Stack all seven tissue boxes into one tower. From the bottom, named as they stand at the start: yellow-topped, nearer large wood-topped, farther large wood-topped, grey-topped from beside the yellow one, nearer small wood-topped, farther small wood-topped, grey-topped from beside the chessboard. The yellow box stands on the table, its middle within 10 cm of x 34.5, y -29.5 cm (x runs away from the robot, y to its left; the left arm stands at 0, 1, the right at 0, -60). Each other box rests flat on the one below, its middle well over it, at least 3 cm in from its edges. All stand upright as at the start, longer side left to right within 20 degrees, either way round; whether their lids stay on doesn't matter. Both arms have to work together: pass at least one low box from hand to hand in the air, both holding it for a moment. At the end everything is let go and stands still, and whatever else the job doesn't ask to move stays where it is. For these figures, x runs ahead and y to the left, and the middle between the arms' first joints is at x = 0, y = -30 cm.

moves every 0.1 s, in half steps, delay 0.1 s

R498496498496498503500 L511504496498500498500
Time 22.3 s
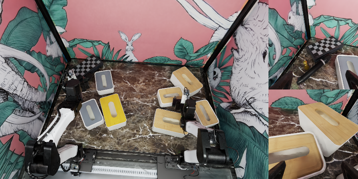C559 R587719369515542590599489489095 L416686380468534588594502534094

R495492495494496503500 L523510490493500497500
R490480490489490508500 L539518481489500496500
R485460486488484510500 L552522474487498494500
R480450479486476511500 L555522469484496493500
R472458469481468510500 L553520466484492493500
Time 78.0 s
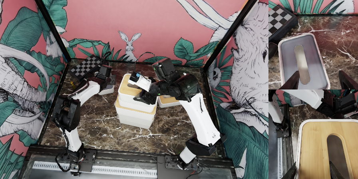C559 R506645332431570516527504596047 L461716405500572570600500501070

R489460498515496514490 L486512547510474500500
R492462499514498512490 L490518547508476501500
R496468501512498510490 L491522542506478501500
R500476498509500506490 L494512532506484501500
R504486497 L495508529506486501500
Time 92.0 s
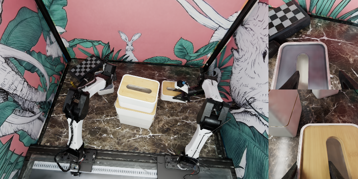C559 R568704367420559513519503598046 L457723415483570570597500523070

R462326491513518518490
R466354494513514516490
R464336490515516518490
R459324485516518519490
R465350486515514518490
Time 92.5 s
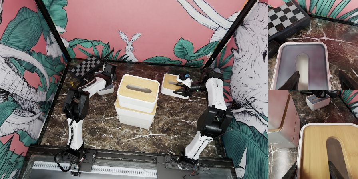C559 R565686367421557522530505595046 L457723415483570570597500523070

R460334481519514517490
R455324476519516517490
R461352479519512515490
R456336473521514516490
R456328469521516516490
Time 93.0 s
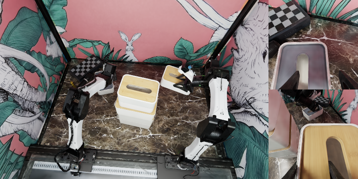C559 R561667365422554531541506591046 L457723415483570570597500523070

R461354475521510514490
R457340467525512514490
R452334462525514514490
R459358467525510512490
R456344459528512509490
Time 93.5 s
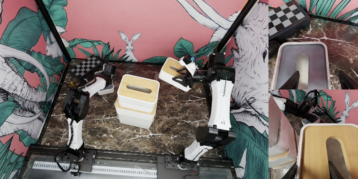C559 R554648363422549540550508586046 L457723415483570570597500523070

R453346452526514507490
R460370459525510505490
R452372450524510508490
R452392448520512507490
R445390443523510506490
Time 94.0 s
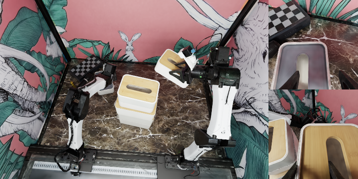C559 R546632359424546547556508582046 L457723415483570570597500523070

R440400438525506505490
R446402439529504505490
R446406439531500504490
R444410441533496504490
R445418443533492504490
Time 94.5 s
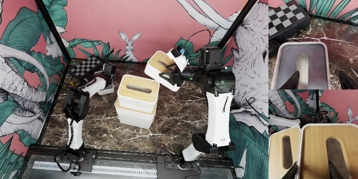C559 R532627350424548544555511583046 L457723415483570570597500523070

R445422443533490504490
R445424443534486506490
R445426443534482506490
R444434447532480506490
R447442455528480507490
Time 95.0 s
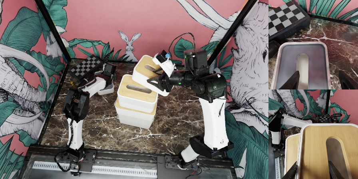C559 R518624340420548535544508589046 L457723415483570570597500523070

R462452470524486508490
R469458477524486508490
R471456477524488508490
R469454475524486508490
R470456479524486508490
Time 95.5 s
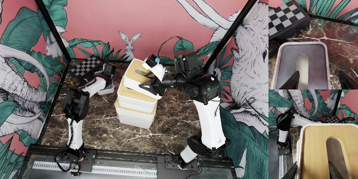C559 R510626336418550527535509593046 L457723415483570570597500523070

R483452485524490510490
R491450483525492512490
R492444481526492511490
R488444480526490511490
R484446479526488511490
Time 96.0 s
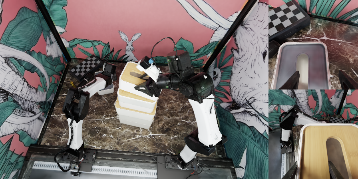C559 R506627335417551523532510594046 L457723415483570570597500523070

R484450481526488511490
R489452482526490511490
R495448485527492513490
R498448488527494513490
R500442488527496513490
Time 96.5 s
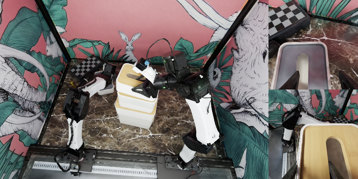C559 R504628334417552520529509595046 L457723415483570570597500523070

R503440485525496516490
R503438485525496516490
R504444487525496514490
R504448487523496512490
R502458489518496511490
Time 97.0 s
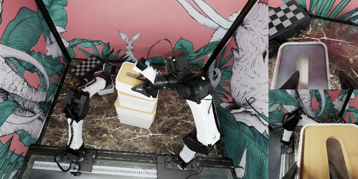C559 R504624333415548522528504596046 L457723415483570570597500523070

R501472494512498508490
R498490498
R494506503
R493516507495498497490
R495516507493500497490
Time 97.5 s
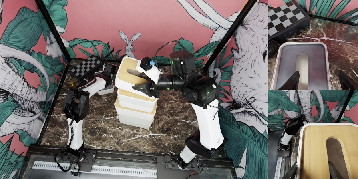C559 R504619331413543525527498596046 L457723415483570570597500523070

R497510505
R497510505
R497510505
R497510505
R499510504
R499508504
R500506502
hold
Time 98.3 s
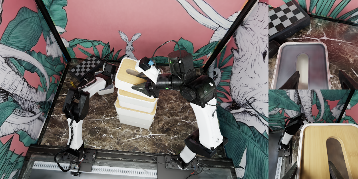C559 R504621332413544524527499596046 L457723415483570570597500523070

hold
hold
hold
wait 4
R503514495501500494490 L502520498
R507530493501502486490 L501538494
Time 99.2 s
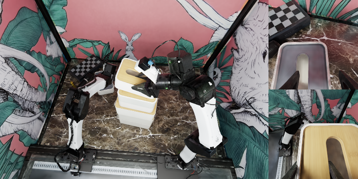C559 R504621332414545523527501596046 L457723415483570570597500523070

R509544494503504481490 L501560494502498500500
R513544492504504479490 L501572496
R513534494507504480490 L505564505
R510522500509502484490 L508548511
R510512500510502488490 L508520513506500499500
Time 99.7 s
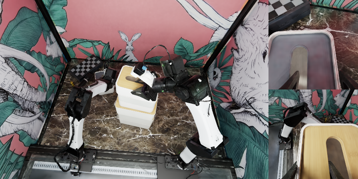C559 R503631332419555522527502596046 L457736414483571568597501523070

R510510500508502490490 L505506507506500499500
R510508500507504493490 L505500503
R510508500505504493490
R511508502505504493490 L502502500
R511508504503504493490 L502504498
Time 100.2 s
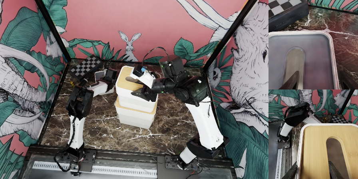C559 R503631331420555522526500596046 L458736415484569570597500523070

R509506502503504493490 L502504498
R508506501501502494490 L502504498
R506506501
R506504499
R502504500498500498515 L498502498500498500460
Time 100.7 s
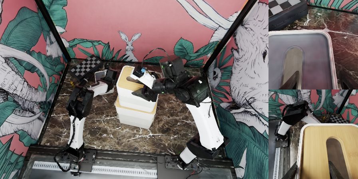C559 R504631331421557524527497596046 L458736415484569570597500523070

R500504500498500500515 L498502500500498500460
R498504502498500500514 L498502500500498500460
R496502501 L498502498500500500460
R496500499 L498502498500500500460
R496500499 L498502498500498500460
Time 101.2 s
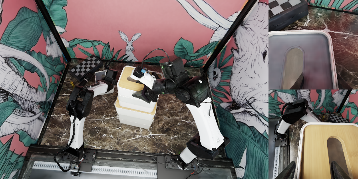C559 R505632331422558525528496596060 L458736415483569571597500523046

R504490497499500504500 L500488498
R511478494501500508500 L500472498
R523464490502498512500 L509444492500510500490
R532448486503498516500 L520418486498522500490
R529450482504498513500 L521414484500524500490
R528450485503496518500 L535390481504536497490
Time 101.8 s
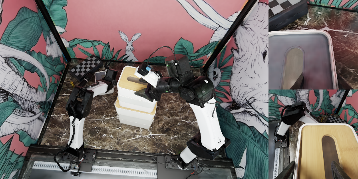C559 R509626331419552528530495595060 L458734413485571569598502519046

R529458493500496520500 L545374481508546497490
R534456518495502529500 L555368476508556497490
R530446529497504537500 L560364473508560497490
R516452519498500533500 L549394479508548499490
R507452529496498531500 L549398477508548499490
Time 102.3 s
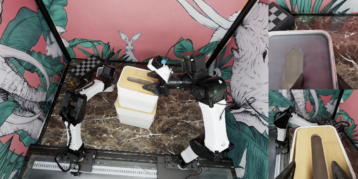C559 R516621336415543530535503594060 L465719409504572570600501494046

R506454542492498532500 L552394474508552497490
R511468561480502534500 L560376471508560497490
R508484576472502534500 L564352472513564494490
R500492553476498525500 L552362486517548491490
R497500551470496524500 L551364480517550491490
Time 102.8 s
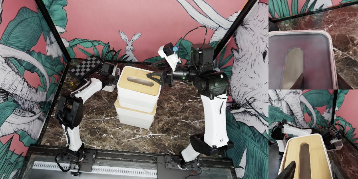C559 R520617347410531531537519591060 L473711404522574563594500466046

R500504553464498527500 L552370472513552494490
R507508560458500528500 L559362465513560494490
R506516564454500527500 L562350462515564491490
R502524567452498525500 L563350458515566491490
R502530567449498524500 L564354452513568492490
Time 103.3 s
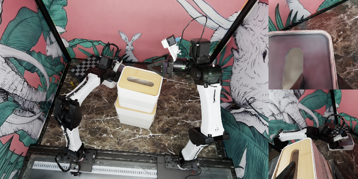C559 R521621358407525525535546582060 L481696400540574555581500441046

R503532562447498522534 L563366446509568492490
R503534560449500522534 L563386444505568493490
R502536557451500521518 L559412442501564496490
R502540555453500521500 L552428440497560496490
R500548557455500520500 L542438443497550496490
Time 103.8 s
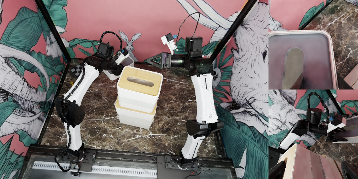C559 R522630370404522520530574561094 L491678396557571541557502418046

R501556559457500520500 L535440447499544494490
R498558557461502519500 L522452453501532492490
R498554553467502520500 L515462461501524492490
R497550549473504519500 L510468468501516492490
R500540543479504520500 L512464475504514491490
